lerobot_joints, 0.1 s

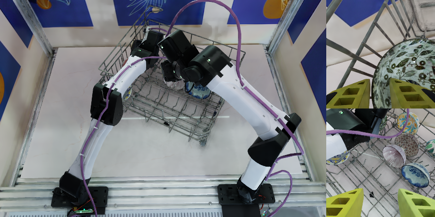R joints 47 98 116 -69 22 22, 335 -43 340, 66 17 -73, 28 -96 3, 36. L joints -27 155 147 -32 -43 8, 642 102 142, 81 36 -46, 7 -84 -53, 19. Camera -179 -4 938, 52 0 -86, -2 -100 -1
{"right_j1.pos": 47.3, "right_j2.pos": 98.1, "right_j3.pos": 115.9, "right_j4.pos": -68.6, "right_j5.pos": 22.0, "right_j6.pos": 22.2, "right_grip.pos": 39, "left_j1.pos": -27.3, "left_j2.pos": 154.9, "left_j3.pos": 147.0, "left_j4.pos": -31.5, "left_j5.pos": -43.5, "left_j6.pos": 7.9, "left_grip.pos": 21}

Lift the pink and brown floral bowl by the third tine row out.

{"right_j1.pos": 47.3, "right_j2.pos": 98.1, "right_j3.pos": 115.9, "right_j4.pos": -68.5, "right_j5.pos": 22.0, "right_j6.pos": 22.2, "right_grip.pos": 39, "left_j1.pos": -27.0, "left_j2.pos": 154.7, "left_j3.pos": 147.3, "left_j4.pos": -33.1, "left_j5.pos": -43.6, "left_j6.pos": 7.8, "left_grip.pos": 13}
